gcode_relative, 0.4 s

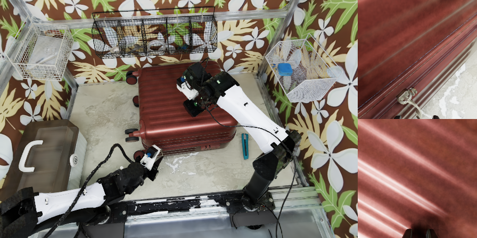R 325 -90 260, 34 20 -92, 56 -83 3, 11. L 192 63 120, 71 -57 -41, -65 -75 -9, 24. Camera -112 -14 888, 53 -3 -85, -7 -100 -2

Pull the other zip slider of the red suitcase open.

T1 G91 G1 X0.0 Y0.0 Z0.0 A0.0 B0.0 C0.0 S10.5
T2 G91 G1 X3.0 Y-0.1 Z-5.7 A0.9 B0.3 C0.3 S23.8
